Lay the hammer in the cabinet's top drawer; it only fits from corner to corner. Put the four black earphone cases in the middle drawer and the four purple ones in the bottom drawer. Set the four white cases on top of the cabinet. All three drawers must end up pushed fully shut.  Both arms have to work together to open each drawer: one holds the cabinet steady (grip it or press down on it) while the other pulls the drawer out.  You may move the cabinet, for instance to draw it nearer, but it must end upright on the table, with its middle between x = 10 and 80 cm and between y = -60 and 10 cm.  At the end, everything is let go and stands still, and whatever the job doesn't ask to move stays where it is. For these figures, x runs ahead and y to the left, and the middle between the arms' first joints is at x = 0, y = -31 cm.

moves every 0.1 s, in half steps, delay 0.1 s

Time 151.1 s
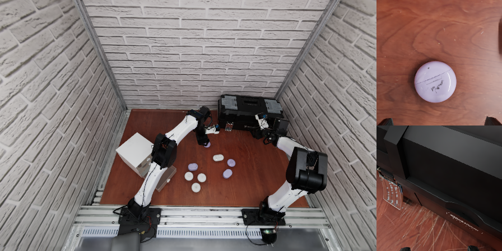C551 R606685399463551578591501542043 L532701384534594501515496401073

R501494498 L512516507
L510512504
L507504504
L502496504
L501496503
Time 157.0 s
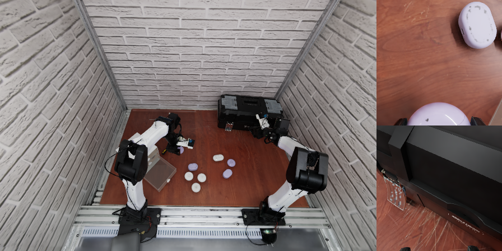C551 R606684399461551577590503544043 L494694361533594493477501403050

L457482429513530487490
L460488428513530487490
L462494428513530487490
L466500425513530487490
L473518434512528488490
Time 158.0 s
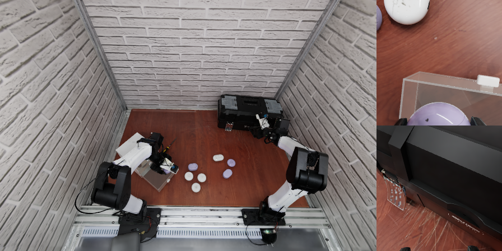C551 R606684399461551577590503544043 L478704335537593491451511413050

L508520502508504491490
L507518500504504493490
L507514497502502492490
L507514497500502493490
L506514494500502493490
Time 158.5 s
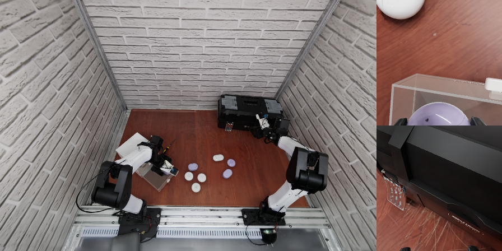C551 R606684399461551577590503544043 L478709336538592494450515415050

L506514494499502494490
L507512493499502494490
L506506494497502493490
L507502493497502493490
L507498493497502493490
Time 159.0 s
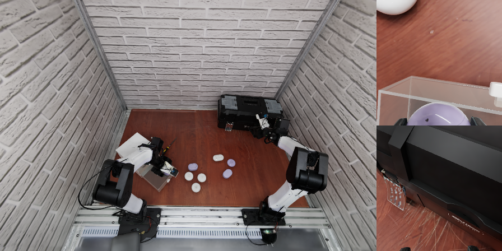C551 R606684399461551577590503544043 L478712336538592495450516415050

L505496491497502493490
L506496490497502493490
L505496489496502495490
L504496490496502495490
L502496492
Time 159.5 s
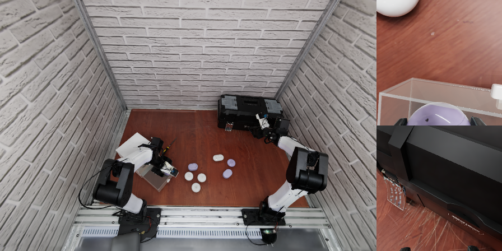C551 R606684399461551577590503544043 L479712336540592495450516415050

L501496494
L501498494
L500498496
hold
hold
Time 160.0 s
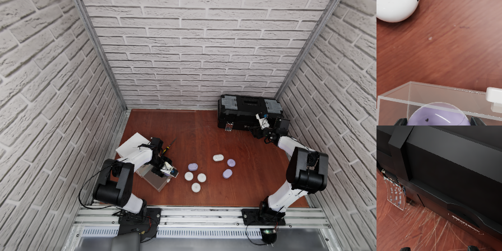C551 R606684399461551577590503544043 L479712335541591493450516415050

hold
hold
hold
L501498503502500501514
L499498502502500501508
L498498503502500501507
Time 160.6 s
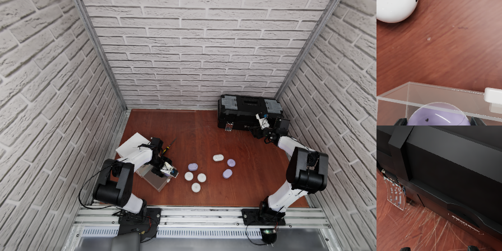C551 R606684399461551577590503544043 L479712335541591492450515415055

L500498504
L500498504
L500498504
L498498503
L500458507
L502418508
L516394524498492503500
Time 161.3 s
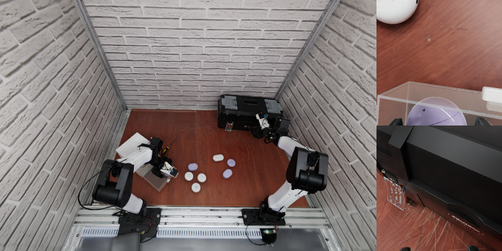C551 R606684399461551577590503544043 L479710335541591493450516415057

L530394535494486506500
L548430541488480509500
L553470535479474511500
L553498535474468515500
L537508528480472513500
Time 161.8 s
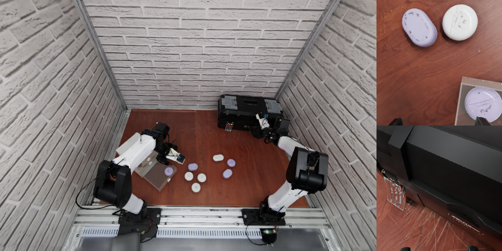C551 R606684399461551577590503544043 L488691345540591497455517412057

L545502534485470512500
L552502537488470512500
L568502546489470510500
L552508537490474508500
L553510533492472509500
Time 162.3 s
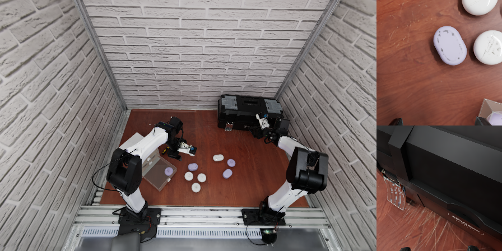C551 R606684399461551577590503544043 L500690352536593496467509406057

L560512532492470509500
L578510537493470507500
L563514532493474507500
L561516526493472507500
L565518524493470507500
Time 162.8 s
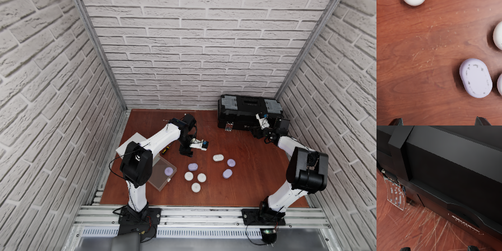C551 R606684399461551577590503544043 L512690357535594497478505403057

L581518524496470507500
L566520519497474505500
L564524514497472505500
L569524514497470505500
L586524517498470503500
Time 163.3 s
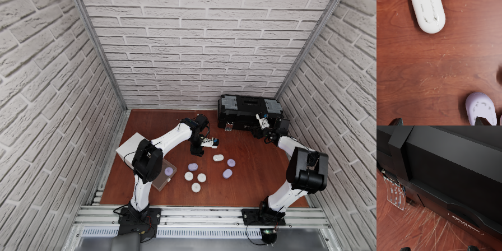C551 R606684399461551577590503544043 L526691359532595499492501400057

L572524514498476503500
L567528506496474502500
L569530502496472502500
L583532502497470501500
L571532499499476502500
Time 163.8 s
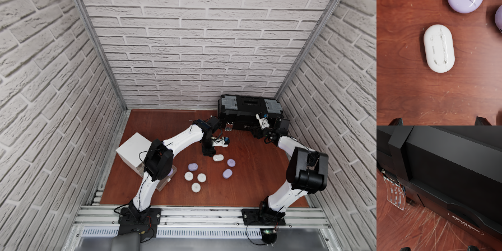C551 R606684399461551577590503544043 L540693359533595502505500400057

L569534495499474502500
L570534496499472502500
L580532495500470500500
L568534493500476500500
L554536489497476501500
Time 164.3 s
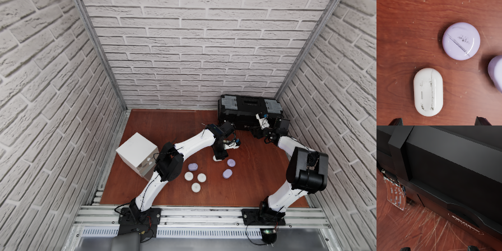C551 R606684399461551577590503544043 L555695356533594505517499401057

L544534494499478502500
L543530498500480500500
L542530497500482500500
L535530496500486500500
L529530499502488501500
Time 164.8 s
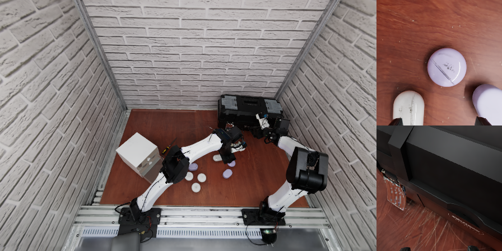C551 R606684399461551577590503544043 L562698352534594506526497403057

L525528501502488501500
L526528504504490500500
L527526502504490500500
L528528503503490499500
L526526507503492499500
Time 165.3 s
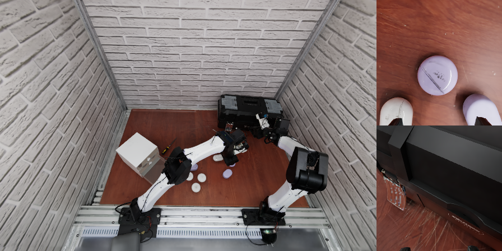C551 R606684399461551577590503544043 L566699350534594506530495405057

L520524510504494500500
L514522511504496500500
L513522510
L511522509
L514522508
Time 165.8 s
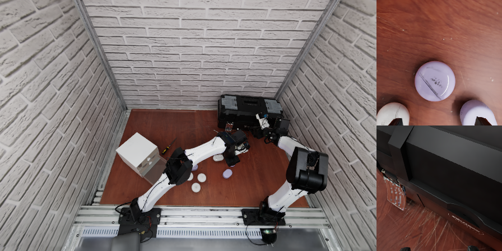C551 R606684399461551577590503544043 L567700350534594507532495405057

L512520507
L510514506
L507502504
L504496505
L502496504
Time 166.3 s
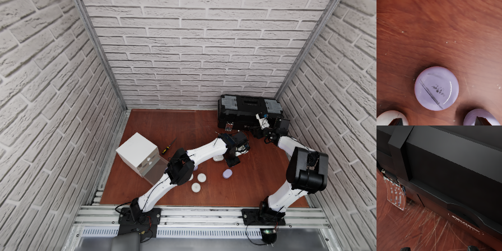C551 R606684399461551577590503544043 L569703350533594508533497406057

L502496501
hold
hold
hold
hold
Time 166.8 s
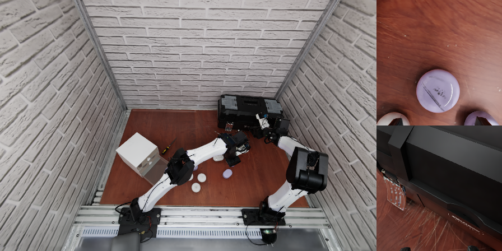C551 R606684399461551577590503544043 L569702351534594509533497406057

hold
L503520502499500502516
L511538505499500502516
L511544505499500502508
L513546506
L513536506
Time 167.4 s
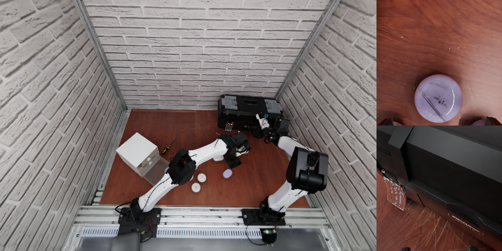C551 R606684399461551577590503544043 L570707351533594508533497406073

L514530504
L514524504
L513520506
L511520505
L511520505
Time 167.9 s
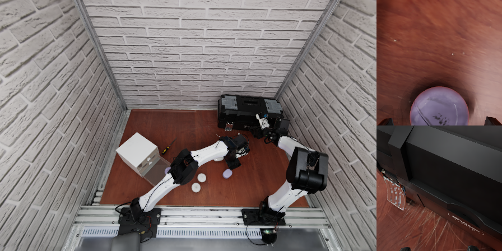C551 R606684399461551577590503544043 L572712352533594508533497406073

L510520504
L508518502
L506512501
L506506501
L506502501
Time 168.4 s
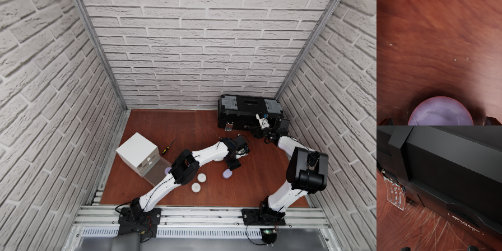C551 R606684399461551577590503544043 L572715352533594508533497406073

L504502500
L504504500
L503506499
L501506498
hold
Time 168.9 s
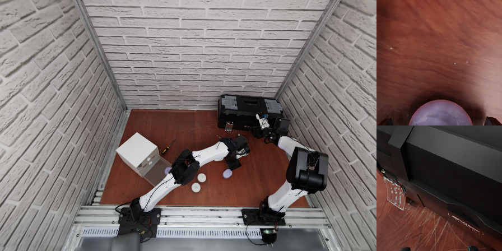C551 R606684399461551577590503544043 L573715353533594509533497406073

hold
hold
hold
hold
L498500499500498500460
L498500499500498500460
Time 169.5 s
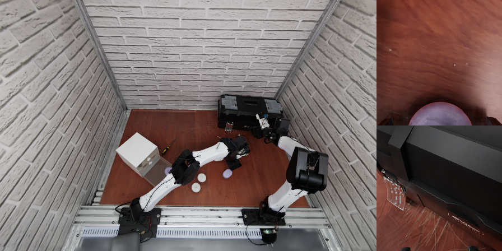C551 R606684399461551577590503544043 L573715353534594509533497406063

L498500499499500502460
L497500498499500502460
L497500498499500502460
L497500498499500502460
L485464493
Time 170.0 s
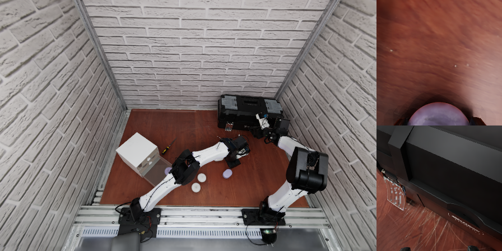C551 R606684399461551577590503544043 L573715353534594509534497406050

L471428489
L450392490499502502490
L434356492502504501490
L449370499504504498490
L439394512506510499490
L423434523504516505490
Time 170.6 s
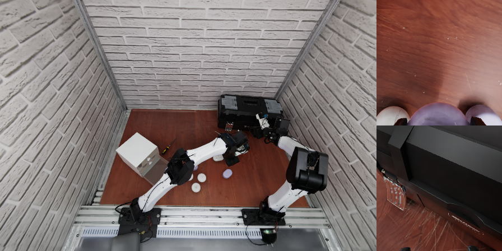C551 R606684399461551577590503544043 L567701351532594508532497405050

L408454528502520508490
L401456528502524508490
L404450523503528507490
L406446515502530504490
L435450507503526499490
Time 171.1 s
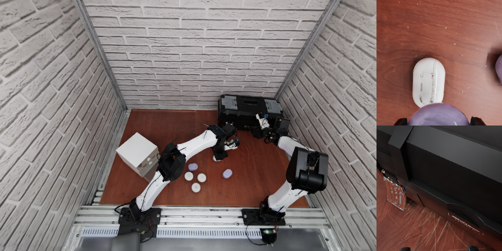C551 R606684399461551577590503544043 L550697357524597506524500403050

L433456501503526499490
L427462500500528500490
L412464498499530502490
L433460501501524498490
L429460496501524498490
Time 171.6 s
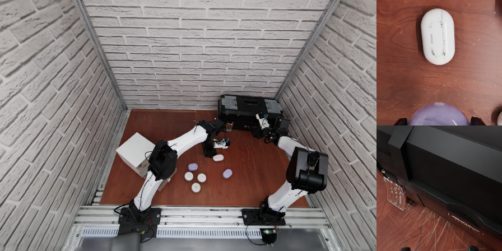C551 R606684399461551577590503544043 L536695359520598502511499401050

L426462490499528497490
L413468482498530499490
L431466486499524497490
L431468483499524494490
L429470478499528494490
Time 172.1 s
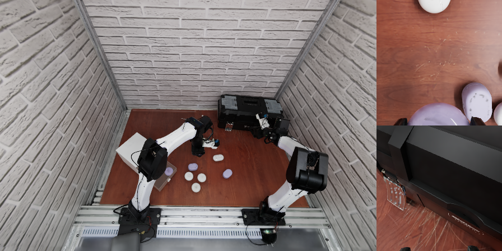C551 R606684399461551577590503544043 L521693359518598498499498400050

L416476469496530495490
L438472478499524494490
L438472476500526493490
L435478465497528493490
L421484453494532494490
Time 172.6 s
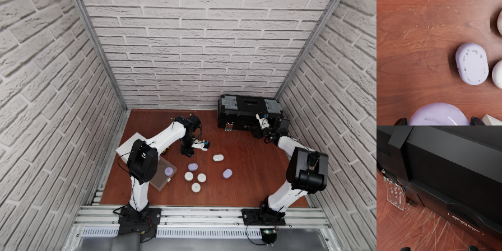C551 R606684399461551577590503544043 L509692357517598495488497401050

L439480465495524492490
L441480462496526491490
L441486452495528490490
L427490439492532490490
L445486452495524490490
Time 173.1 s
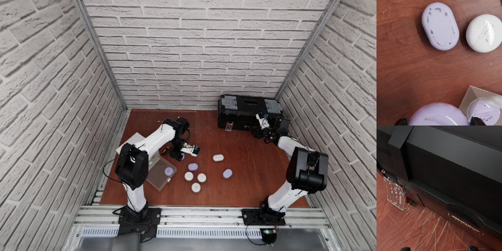C551 R606684399461551577590503544043 L496692351516598490474494404050

L448486447495526490490
L449492438493528489490
L437498426491530488490
L451492442493524489490
L457494436494526487490
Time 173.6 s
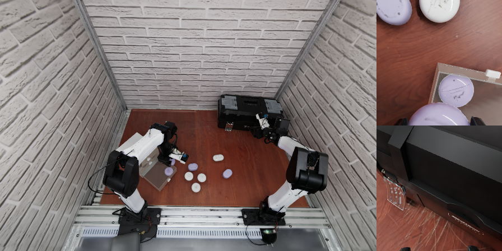C551 R606684399461551577590503544043 L482694342517597485461492408050

L460500428493528484490
L450506413492530483490
L463500435495524485490
L474514439495524485490
L478532440493522484490
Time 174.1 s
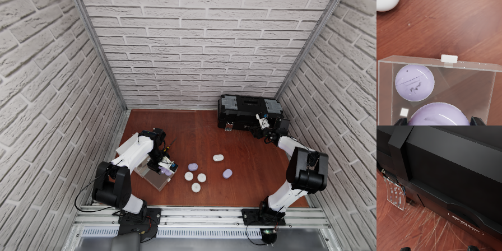C551 R606684399461551577590503544043 L473696332519596481449493414050

L481540439492520486490
L489540460497514486490
L502534482503510488490
L505532491503506488490
L507528493502504489490
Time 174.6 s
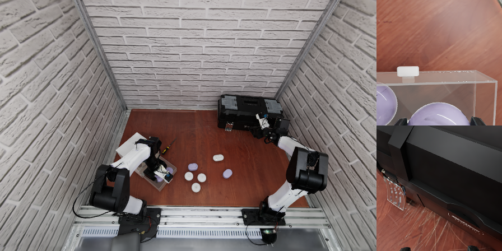C551 R606684399461551577590503544043 L469705324520595475441491420050

L509524494501502491490
L508522491498502492490
L506520490496500491490
L506518487495500492490
L506516487495500492490
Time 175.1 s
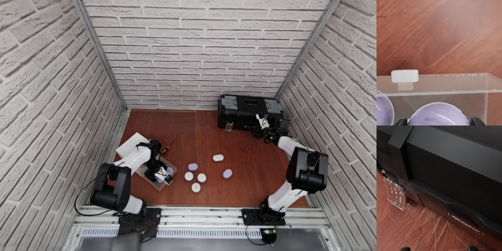C551 R606684399461551577590503544043 L469710324520595478440494420050

L507516485495500492490
L507510485495500492490
L505506484494500491490
L505500484493500493490
L505498484493500493490
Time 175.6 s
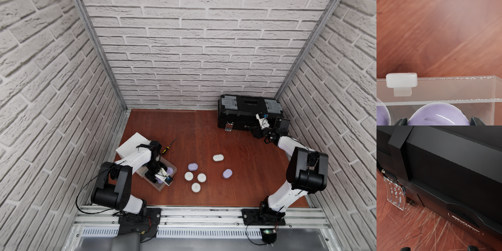C551 R606684399461551577590503544043 L469713324521596479440495420050

L506498483493500493490
L506498483493500493490
L503498483493500493490
L502498485493500496490
L500498488
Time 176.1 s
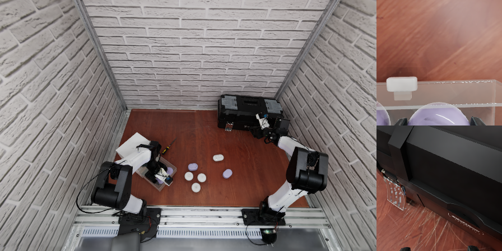C551 R606684399461551577590503544043 L469713324523595478440496420050

L499498490
L500498493
L498500496
hold
hold
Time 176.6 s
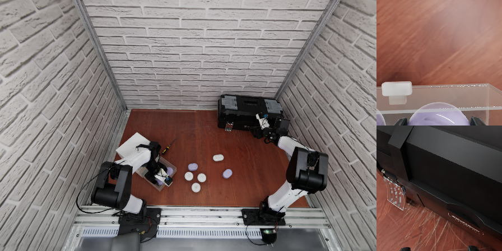C551 R606684399461551577590503544043 L470713322524594476440495420050

hold
L498500499500500500514
L498500499500500500508
L498500499500500500507
hold
hold
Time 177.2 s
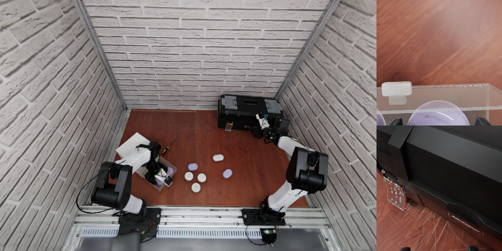C551 R606684399461551577590503544043 L470713322524594476440495420057

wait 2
L500462500
L501422503
L507386511501496503500
L515366526506494506500
L533396534503484511500
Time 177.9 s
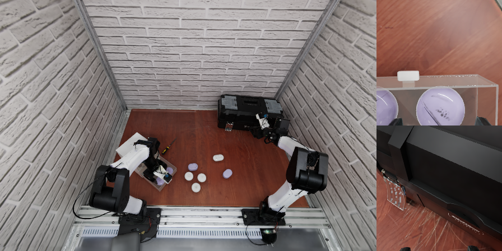C551 R606684399461551577590503544043 L469705323524594475440494420057

L547434538497474517500
L545468537496472518500
L551486548497466520500
L559490557505462519500
L568488565507462519500
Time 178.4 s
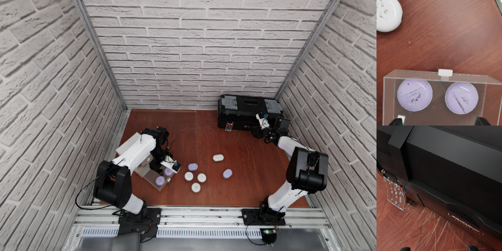C551 R606684399461551577590503544043 L478692331520595476451488414057

L577492566511460516500
L581494566515458514500
L587496565516458512500
L567494555516466508500
L572496554518466504500
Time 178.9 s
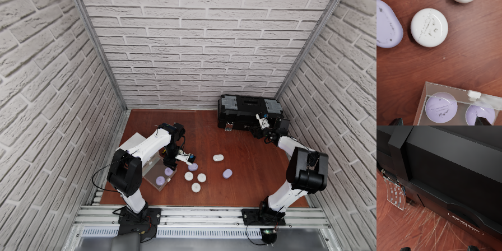C551 R606684399461551577590503544043 L491692338513597479470484406057

L580496549518466504500
L601498553521464504500
L585498550520470503500
L583500544519468500500
L588498540520466498500
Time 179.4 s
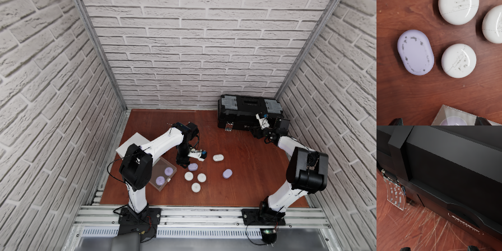C551 R606684399461551577590503544043 L504693342511598484487485402057

L606498542523464498500
L594498534521472496500
L593500532519470495500
L595500528519468493500
L610500528520464491500
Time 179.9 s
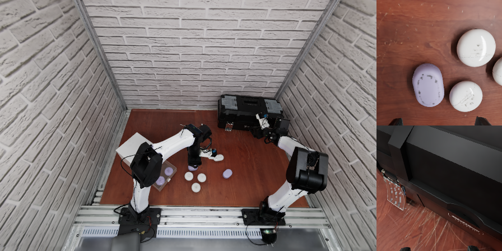C551 R606684399461551577590503544043 L517695343510599489503489401057

L594500523520472491500
L596500517518470490500
L599500514518468490500
L613502511519466488500
L598502509519474488500
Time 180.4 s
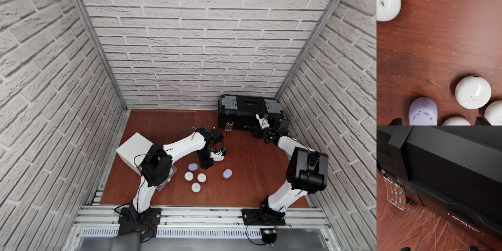C551 R606684399461551577590503544043 L531697342511599494519492402057

L596502505517472487500
L598500504517470484500
L609500502518468483500
L599500500517474484500
L589500496515474483500
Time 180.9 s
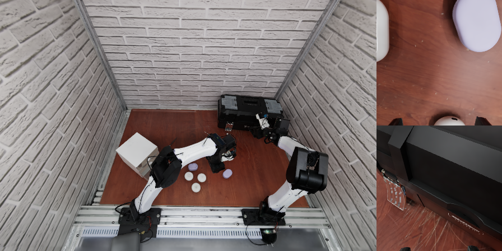C551 R606684399461551577590503544043 L544700338513599498532494405057

L579498502515476483500
L575496504515478483500
L574494506515482483500
L570494505515484483500
L563494508514486485500
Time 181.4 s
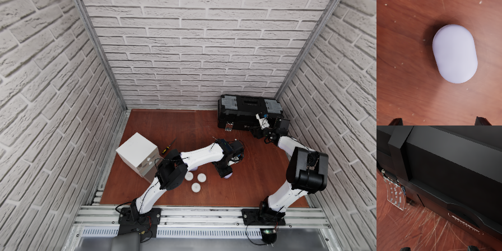C551 R606684399461551577590503544043 L552702334514599501542495409057

L560492509514488485500
L559492511516490486500
L556492509516490486500
L557492507516492486500
L553492509514492485500
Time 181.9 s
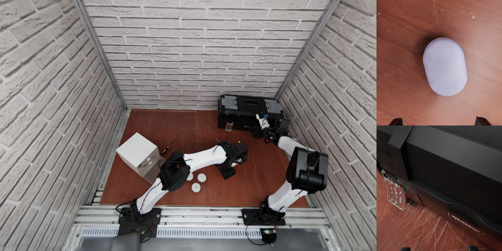C551 R606684399461551577590503544043 L555703332515599502546495412057

L549490512514494485500
L544488516513496487500
L543488515513496487500
L543488515515498488500
L541490514515498488500
